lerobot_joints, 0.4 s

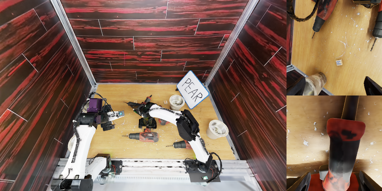R joints 52 127 104 -69 -3 56, 243 36 47, -8 0 -100, -4 -100 0, 79. L joints -1 57 63 -63 13 76, 242 263 222, 50 -22 -83, -86 -22 -46, 92. Camera -134 62 897, 63 0 -78, 0 -100 -1
{"right_j1.pos": 52.3, "right_j2.pos": 127.3, "right_j3.pos": 104.4, "right_j4.pos": -68.8, "right_j5.pos": -3.3, "right_j6.pos": 55.6, "right_grip.pos": 84, "left_j1.pos": -1.4, "left_j2.pos": 57.5, "left_j3.pos": 62.7, "left_j4.pos": -63.1, "left_j5.pos": 12.7, "left_j6.pos": 76.3, "left_grip.pos": 98}

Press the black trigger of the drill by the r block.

{"right_j1.pos": 52.4, "right_j2.pos": 127.8, "right_j3.pos": 101.1, "right_j4.pos": -64.7, "right_j5.pos": -3.8, "right_j6.pos": 55.4, "right_grip.pos": 83, "left_j1.pos": -1.4, "left_j2.pos": 57.5, "left_j3.pos": 62.7, "left_j4.pos": -63.0, "left_j5.pos": 12.7, "left_j6.pos": 76.3, "left_grip.pos": 99}
